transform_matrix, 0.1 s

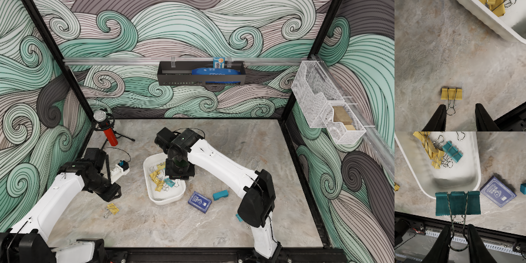R 246 18 197, 7 18 -98, 6 -98 -17, 18. L 220 272 121, 17 -16 -97, -58 -81 4, 37. Camera -134 -60 893, 66 0 -75, 0 -100 0
right matrix: 0.996 0.064 0.068 0.246 0.051 -0.983 0.177 0.018 0.079 -0.173 -0.982 0.197; gripper: 0.018
left matrix: 0.797 -0.581 0.165 0.220 -0.559 -0.813 -0.162 0.272 0.229 0.037 -0.973 0.121; gripper: 0.037

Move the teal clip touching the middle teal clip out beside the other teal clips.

right matrix: 0.989 0.115 0.095 0.234 0.097 -0.979 0.179 -0.024 0.114 -0.168 -0.979 0.202; gripper: 0.000
left matrix: 0.794 -0.594 0.128 0.242 -0.571 -0.801 -0.180 0.252 0.210 0.070 -0.975 0.129; gripper: 0.038
